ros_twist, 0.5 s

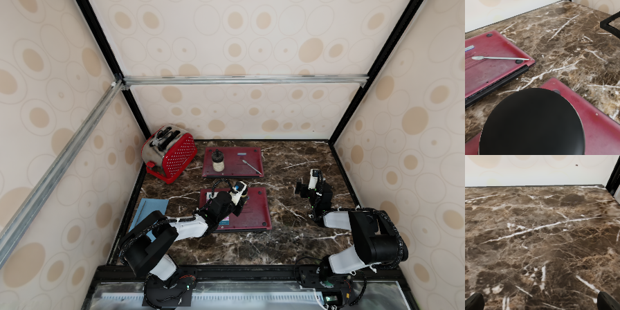R 391 -310 89, 92 -9 -39, -9 -100 3, 94. L 304 17 112, 68 -61 -41, -67 -74 0, 39. Camera -105 66 907, 63 0 -77, 0 -100 0

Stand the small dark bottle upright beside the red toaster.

right_twist: {linear: {x: 0.000, y: 0.000, z: 0.000}, angular: {x: 0.00, y: 0.00, z: 0.00}}
right_gripper: {position: 0.094}
left_twist: {linear: {x: 0.023, y: 0.119, z: 0.002}, angular: {x: -0.01, y: -0.01, z: 0.31}}
left_gripper: {position: 0.026}
